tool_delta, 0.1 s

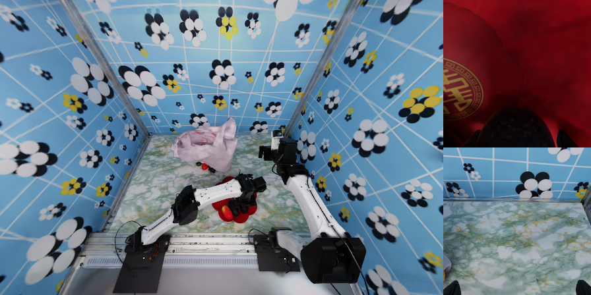R 251 545 444, -1 50 86, 100 0 1, 92. L 125 766 220, 13 99 -7, 99 -12 7, 63. Camera 799, 0 77 64, 100 0 0

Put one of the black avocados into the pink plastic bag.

R500500500 L501500498500500500460
